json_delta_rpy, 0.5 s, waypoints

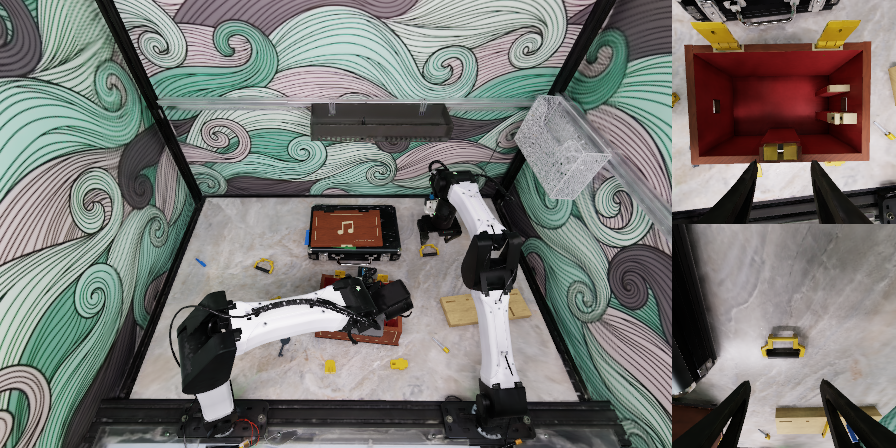R 480 -263 72, -1 0 -100, 11 -99 0, 73. L 193 -14 130, 39 -6 -92, -13 -99 1, 54. Camera -139 40 871, 65 1 -76, 0 -100 0

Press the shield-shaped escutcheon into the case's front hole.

{"right": {"position": {"x": -0.7, "y": -0.1, "z": -0.7}, "rotation": {"roll": -0.2, "pitch": 0.1, "yaw": 0.2}, "grip": 0.80}, "left": {"position": {"x": 3.5, "y": 4.1, "z": 11.8}, "rotation": {"roll": 0.3, "pitch": -1.2, "yaw": 0.9}, "grip": 0.59}}
